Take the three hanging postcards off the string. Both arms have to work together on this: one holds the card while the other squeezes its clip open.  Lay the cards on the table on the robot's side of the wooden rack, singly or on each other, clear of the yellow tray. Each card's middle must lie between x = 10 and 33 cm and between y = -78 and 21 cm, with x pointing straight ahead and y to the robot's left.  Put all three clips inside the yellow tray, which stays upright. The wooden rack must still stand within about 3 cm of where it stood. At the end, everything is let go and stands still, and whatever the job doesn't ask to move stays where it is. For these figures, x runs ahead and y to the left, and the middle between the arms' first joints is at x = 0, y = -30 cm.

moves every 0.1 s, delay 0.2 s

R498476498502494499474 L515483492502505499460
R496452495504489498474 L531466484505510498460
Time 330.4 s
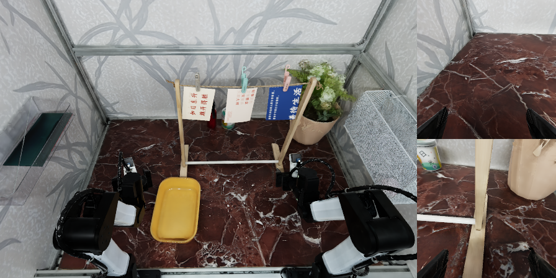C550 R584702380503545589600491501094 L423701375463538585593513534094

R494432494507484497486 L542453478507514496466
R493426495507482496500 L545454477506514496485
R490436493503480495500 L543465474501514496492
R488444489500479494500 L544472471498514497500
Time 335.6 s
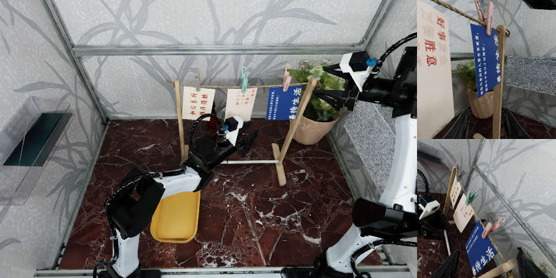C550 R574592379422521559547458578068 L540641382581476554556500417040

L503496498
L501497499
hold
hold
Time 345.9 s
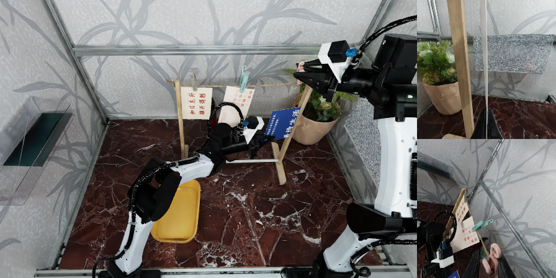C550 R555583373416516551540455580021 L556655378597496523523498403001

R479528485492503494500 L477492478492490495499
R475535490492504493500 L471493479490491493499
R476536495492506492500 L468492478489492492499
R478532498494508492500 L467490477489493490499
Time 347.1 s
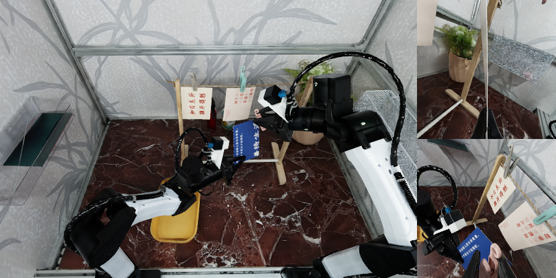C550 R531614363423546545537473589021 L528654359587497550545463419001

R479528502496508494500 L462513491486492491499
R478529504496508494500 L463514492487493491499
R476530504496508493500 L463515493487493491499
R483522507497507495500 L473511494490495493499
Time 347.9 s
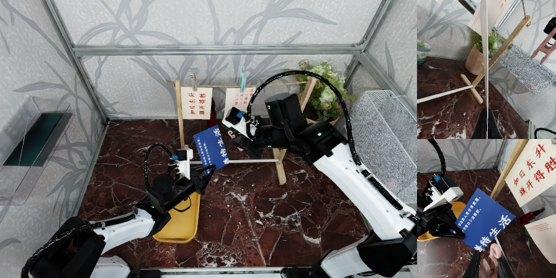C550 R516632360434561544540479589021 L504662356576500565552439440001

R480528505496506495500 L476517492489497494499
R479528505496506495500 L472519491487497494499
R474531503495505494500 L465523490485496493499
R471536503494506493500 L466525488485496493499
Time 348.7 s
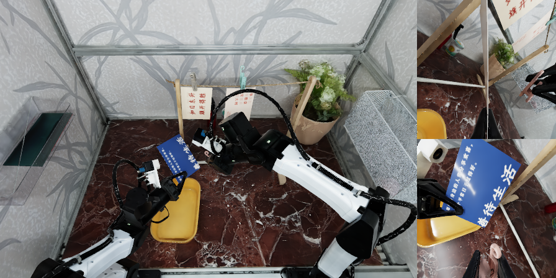C550 R499655358446577534542489590021 L479669354562505579550421465001

R471528502495506494500 L473532486482500493499
R479521502496505495500 L484529486484502495499
R481523501495505494500 L485528486484503494499
R480525500495505494500 L482529486484502494499
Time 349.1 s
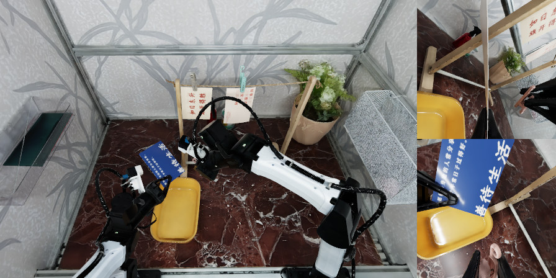C550 R489664357451581531544493589021 L466674353554510583547414480001

R474529499494505493500 L474533486482500493499
R480527497495504494500 L486528486485503494499
R482529497494504493500 L488528486485504493499
R481528497494504492500 L486528486484504492499
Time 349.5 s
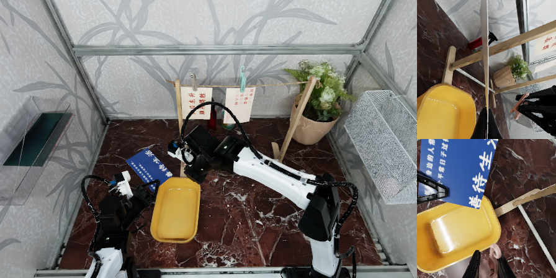C550 R481673357456586527547496588021 L455678351548516586543410493001

R476528499494504493500 L479528486484501491499
R478535496494503492500 L477528486484501491499
R483539494493503491500 L478525486485502491499
R485538495494503491500 L477522487486503491499
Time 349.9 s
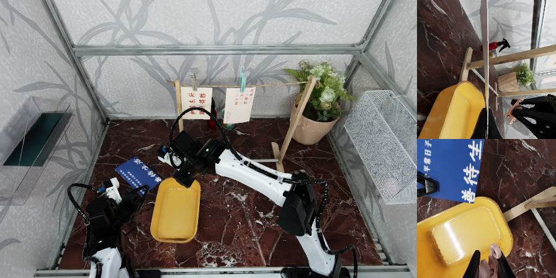C550 R474681356461589523549500587021 L445686349544525587535407509001

R489539497496503493500 L477518488488503492499
R495542497497502494500 L477517488489503492499
R499540498498502495500 L482515489491504492499
R498543500500501497500 L488519490492504493499
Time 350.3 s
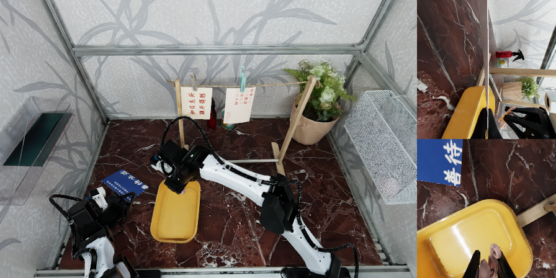C550 R469692355466593518552502586021 L431693346539536585525407528001

R497544501 L493519491495505494499
R497542501 L496520492496504495499
R495527503 L501511495499505496499
R494518503 L505509498502505498499
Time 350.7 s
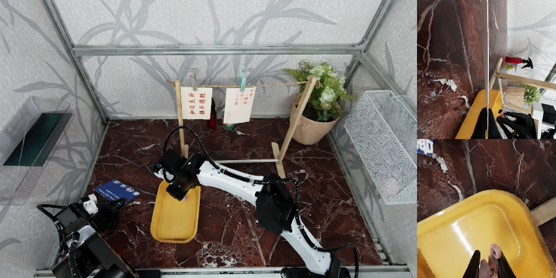C550 R470704354469594516553503585021 L424701344539543582518410539001

R495515503 L507509500503505498499
R498516501 L507511500503505498499
R500517500 L508511499503504497499
R500517500 L509510498503504497499
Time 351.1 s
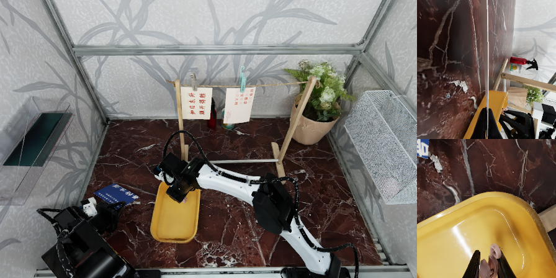C550 R469706355467593517553503585021 L423704344540544580518410540001

R501515500 L510507498503504497499
R501514499 L510506498504504497499
R501513499500500497500 L511506498504504497499
R502513499500500497500 L511508497503504497499
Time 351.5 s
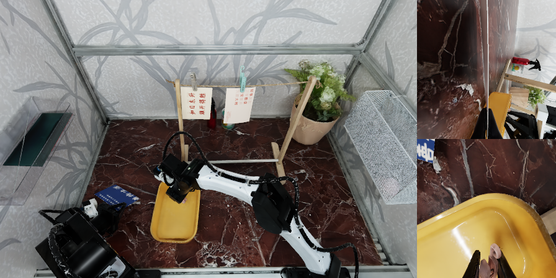C550 R468707355466593518553503585021 L422707344539544581519410540001

R502513499500500497500 L511507498503504497499
R502510499501500497500 L511504498503504497499
R501507499 L511502497502503496499
R500502499 L512501496502503496499
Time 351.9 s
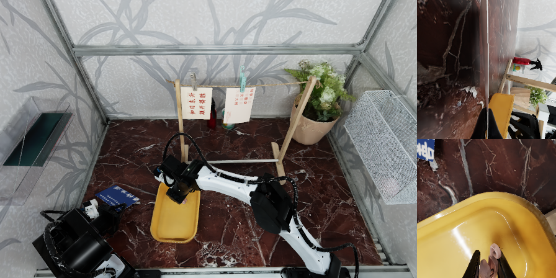C550 R469710355468593517553502585021 L422709344539544581520410539001

R500500500 L512501496501503495499
L512501496501503495499
L511501497501503495499
L509501498501502496499
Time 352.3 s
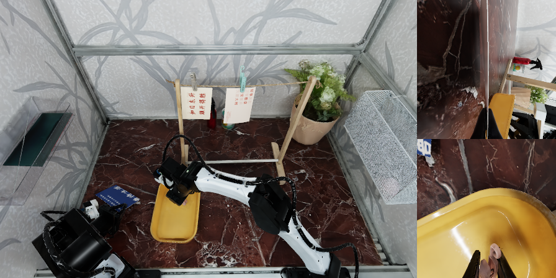C550 R469711355469593518553501585021 L423709344540543581520410538001

L506500498500502497499
L503500499
hold
hold
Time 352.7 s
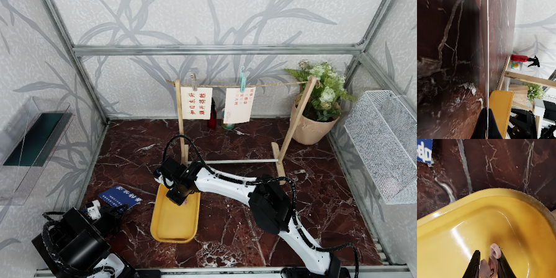C550 R469711355469593518553501585021 L425709343542540581518409536001

hold
hold
R500500500500499500514 L499500500500500500539
R500500500500499500514 L499500500500500500539
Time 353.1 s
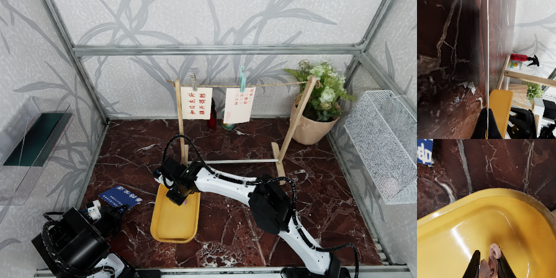C550 R469711355469593518553501585021 L425709343543540581518408536001

R500500500499500500507 L499500501500500501525
L498498502
L497498502
L497498502
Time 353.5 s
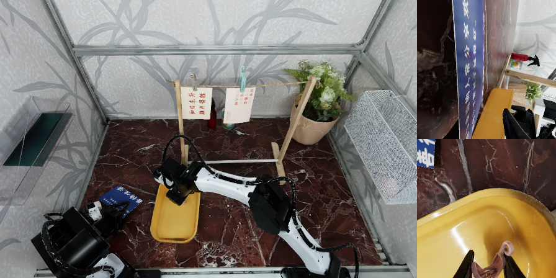C550 R469711355469593518553501585035 L426710343544541580516409538039

L498498502
R500499500500500500517 L498498501
R500498500500500500517 L498498500
R500486500500500500510 L496491495
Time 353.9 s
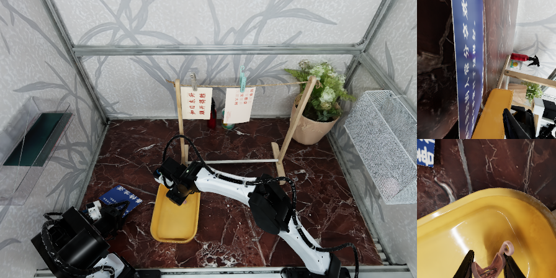C550 R469711355469593518553501585042 L425710343544541580516409537039

R500474500 L494484490
R501453501 L494473486
R503438500 L498467483
R513434500501499503518 L513463489503503497500
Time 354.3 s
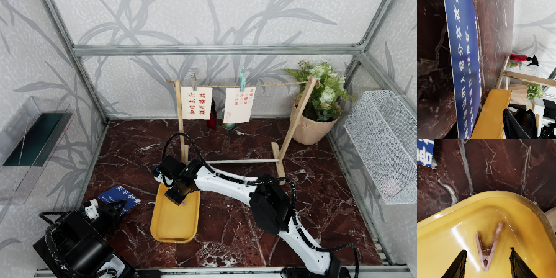C550 R468705355469593519553501585052 L421704342540541582521409535039

R523438499501498504518 L527462495506504497500
R533451497501498504510 L535470501509504498500
R534445502503498508500 L536478506511504497500
R530441504505497512500 L532486509511503496500
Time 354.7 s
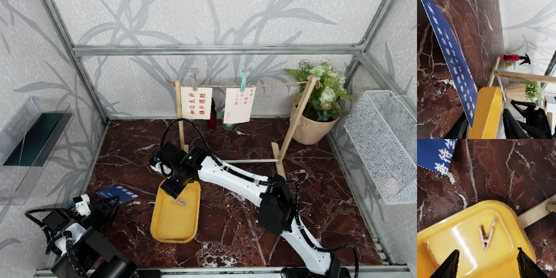C550 R471690356466592519552501585070 L424691341540537584530408527039

R517449504506496512500 L519490509508501496500
R514451505506496513500 L514486512510500499500
R515453504506496513500 L513484514511500502500
R521451503506496513500 L517485514512500504500
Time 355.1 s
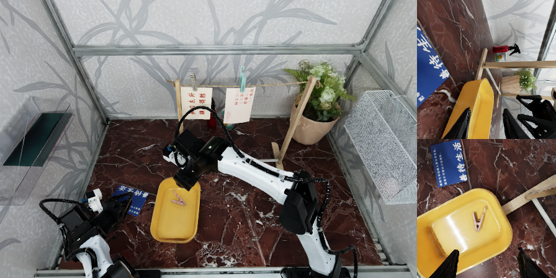C550 R480677358460589521552503585070 L434688343545528585530406516039

R517453504506496512500 L509487512510498503500
R516449504507496514500 L508485514511496504500
R517450503507495514500 L511484516513496505500
R522449502507495514500 L517482517515498506500
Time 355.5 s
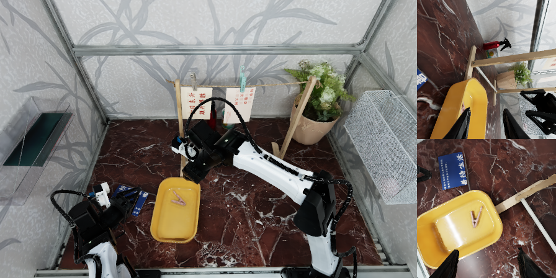C550 R487668360453585523551505586070 L441684346548521585534406504039

R517454502507496512500 L508484514513496505500
R517452501507496513500 L505482515514495505500
R518452500507495513500 L507483515514495505500
R522450500507495514500 L514482515515496505500
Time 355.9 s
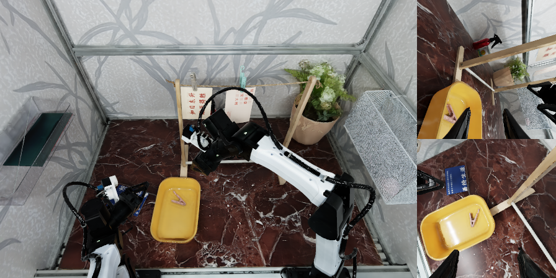C550 R493658362445580525549507587070 L448679350551514585539408491039

R519456500506496512500 L508484512513495504500
R519454498507496512500 L507482512515495505500
R519453497507495513500 L509479514517495505500
R522449498507494514500 L516478515518497506500
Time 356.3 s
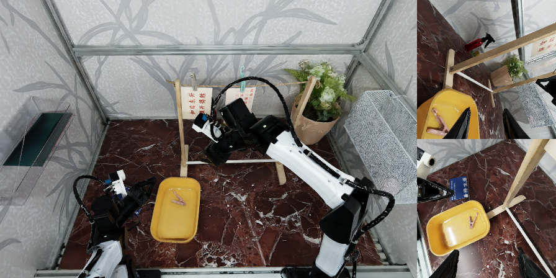C550 R500648364438573527548508587070 L454677353553508585543412482039

R519454497507495512500 L509480512516496505500
R519451495507495512500 L508474514519495506500
R520448494507494512500 L510467515522495506500
R524443494508494514500 L516467517522497507500
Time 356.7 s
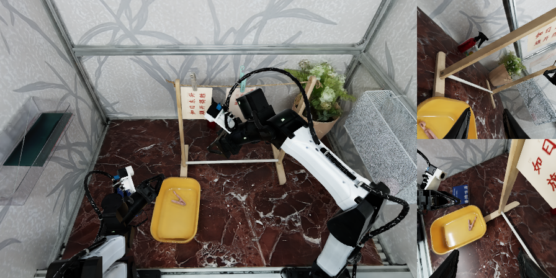C550 R506640367431567528546510588070 L460675356555503583546416472039

R521449493508495512500 L509469514520496505500
R521450491508495512500 L509468514520496505500
R520448490508494512500 L512470514520497505500
R522446491508494513500 L517470515520498506500
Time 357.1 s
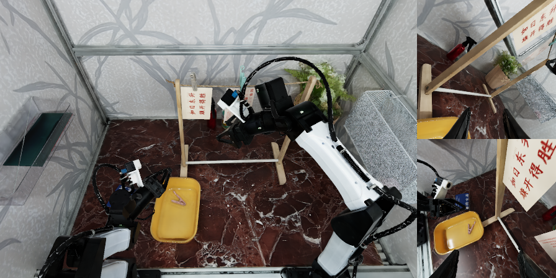C550 R513629370425559530544511589070 L467670360558495582551424460039

R526445494508494514500 L517470516521498506500
R526448494508494514500 L517470515522498506500
R526450494507493513500 L519470515522498506500
R516463492505493510500 L512476511517497504500
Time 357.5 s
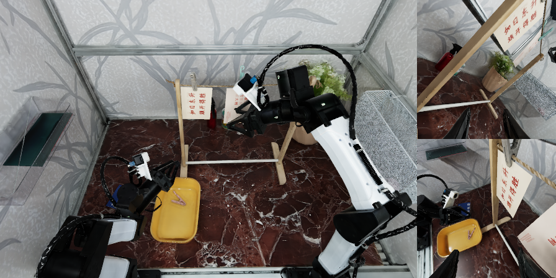C550 R521616372419548532542511590070 L475665365562487578553435446039

R516470498505493510500 L512475510518497503500
R519478506504493511500 L514477512518498504500
R524477513504493513500 L519477515519499505500
R519479509505494510500 L513480511515498503500
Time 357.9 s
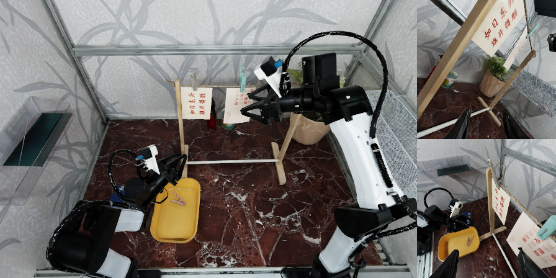C550 R528606374413538532539511592070 L481659369565479573555447436039

R517475508507493511500 L513481509515498503500
R519472509509492512500 L515482509515499504500
R524469514510492514500 L519480513516499505500
R524473514509494512500 L524478515518500506500
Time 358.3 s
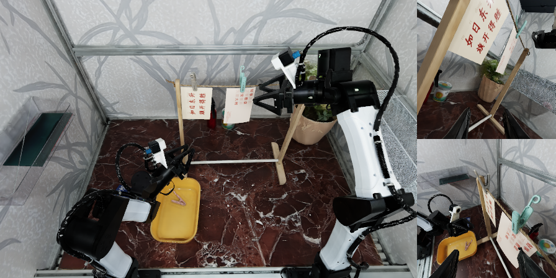C550 R536602380409529531536514592070 L488654372568472568556460428039

R516477508507494510500 L526478514519501507500
R508479501506494508500 L524483512517501507500
R503482496506495506500 L521487510515501506500
R500485494505496504500 L518490508512501506500
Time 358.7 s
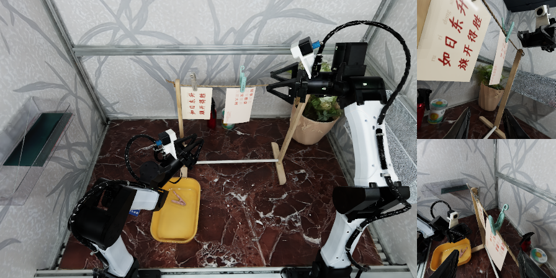C550 R545598387407519531534513593070 L496647377571465561557477421039

R500489494504497503500 L516493508510501505500
R500491494503498502500 L514495507508501504500
R500492494502498502500 L512499507506501503500
R501492493502498501500 L509503506503500503500
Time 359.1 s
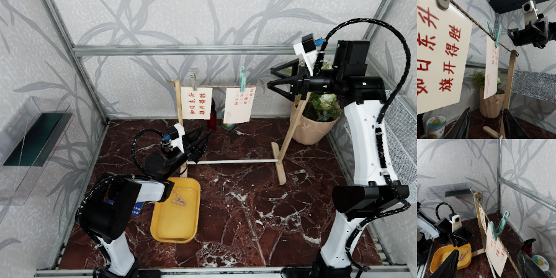C550 R544596387406516529531511594070 L501642379574461555556490417039

R501493493 L508503505502500502500
R501494494 L508502505502500502500
R500495495 L509501506503500502500
R500496496 L509502507502500502500
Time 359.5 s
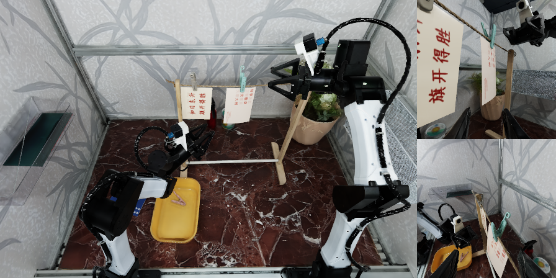C550 R544595387405514528529511595070 L503641380576460552555496416039

R500497497 L507503506
L504505505
L503506505
L502506504
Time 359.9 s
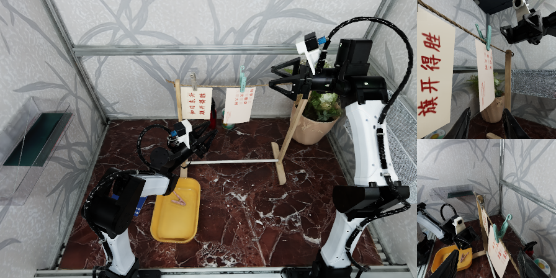C550 R544594386405514527529511595070 L505639381577460549554500416039

L502506504
L502506504
L501505504
L500502503
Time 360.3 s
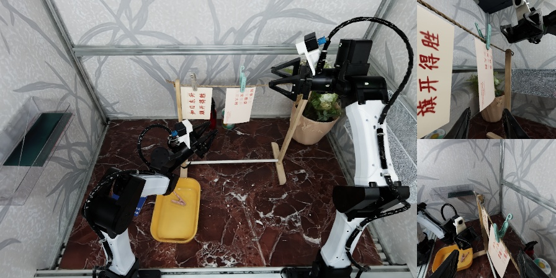C550 R544594385405514527529511595070 L506640381577461550554500416039

L499500502
L499499501
hold
hold
R494502507 L506501512501500499500
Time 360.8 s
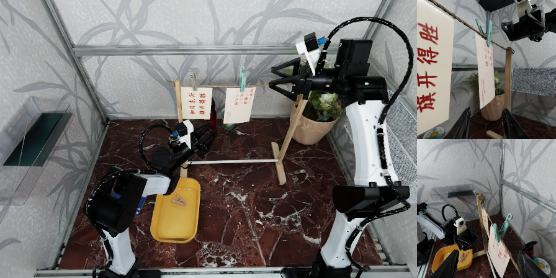C550 R544594385405514527529510595070 L506641382577461550554499416039

R488505513501501500500 L514503522502500497500
R483508521 L522505524499505497500
R479513527 L524505518496510497500
R478516531499502500500 L525499509493516497500
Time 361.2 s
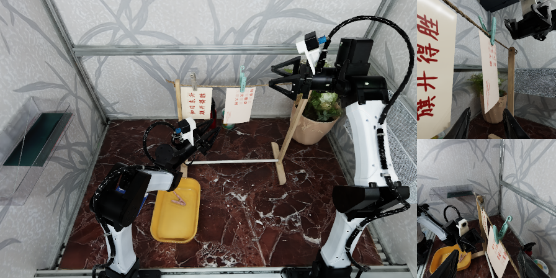C550 R543593386405513528529507595070 L510643388577460549553499415039

R479517533 L527499504491522498500
R478514529 L528501497489525498500
R478511524 L527505493487526499500
R484508517 L519507491489519500500
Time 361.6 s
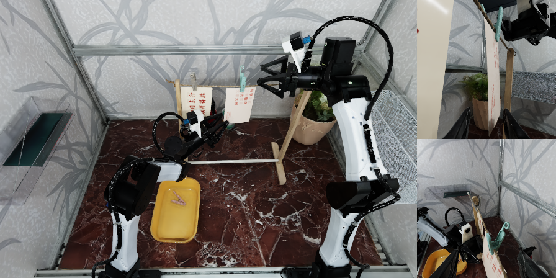C550 R536596393405514528529507595070 L517641392582458539540493409039

R485508515 L517504489490519500500
R486508515 L515502488491518500500
R485509515 L515501489492517499500
R485511515 L511502489493514500500
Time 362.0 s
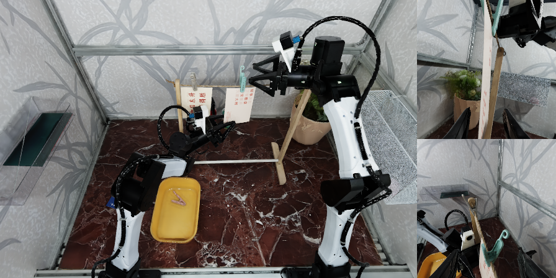C550 R532597394405514528530506595070 L523641391587459528524483404039

R487511515 L508502490495512500500
R488511514 L506501492496509500500
R488510513 L505500493497508500500
R488510513 L504501493498506500500
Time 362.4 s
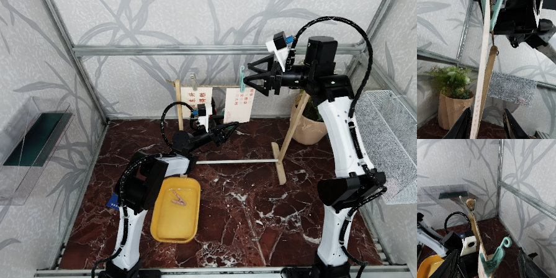C550 R528598396405514529530506595070 L526641389589459522513477404039

R488510513 L503501494499505500500
R491510513 L502502495500504501500
R493510511 L501502496501503501500
R495509510 L501502496501503501500
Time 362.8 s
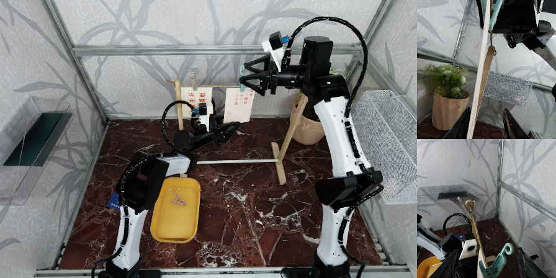C550 R526598396405514529530506595070 L526640389589459520510475404039

R495508510 L501502497
R495509509 L500502497
R495509509
R495509508
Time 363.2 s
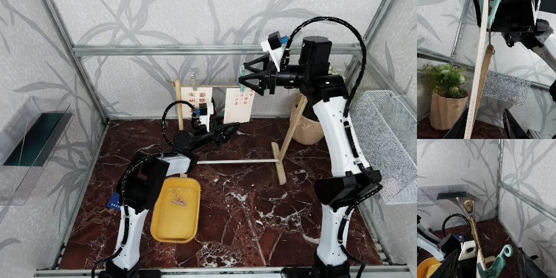C550 R526598397405514529530506595070 L527641388590460518508475404039

R497508507
R499506505
R500504503
hold
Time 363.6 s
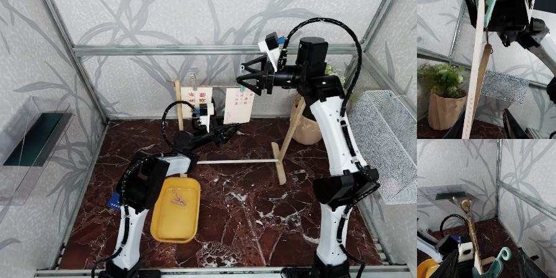C550 R525600399405514529531508595070 L527641387590460517507476403039

hold
hold
hold
R499500499 L500501501499499500460
L500501501499499500460
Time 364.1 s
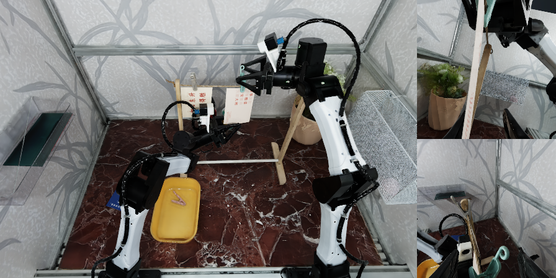C550 R525600399405514530531508595070 L527641387590460517507476403039

R499500499500500500492 L500501501499499500483
R499499498501500500492
R499498498501500500460
R499496497501500500460
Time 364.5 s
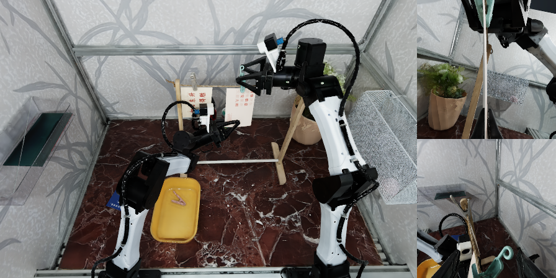C550 R524602400406515529531509595063 L527641387590460517507476403001

R499492495502500500473
R501494496501501500491
R501497497501500500495
R501498497 L500498500
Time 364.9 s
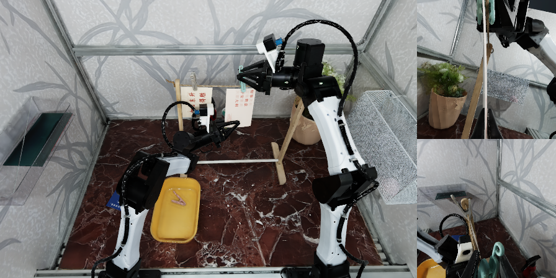C550 R524601399405514529530508595021 L527641388590460518508475404001

R501498497 L499498500
R501498497 L500498500
R501498497 L500498500
R500498498 L500498500
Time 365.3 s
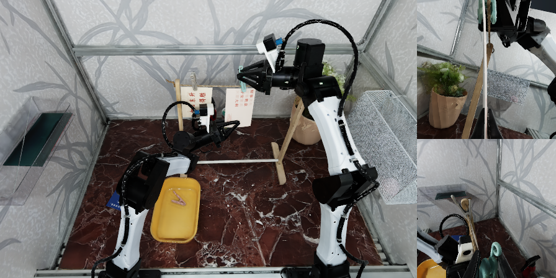C550 R524601399405514529530508595021 L527642388590460518508474404001

R500498498 L500498499
R500498498 L500497499
R502490499501500502500 L500497499
R503484500502500504500 L500498499
R503481500502500505500 L500497499
R502480500502500506500 L498502499501500501499
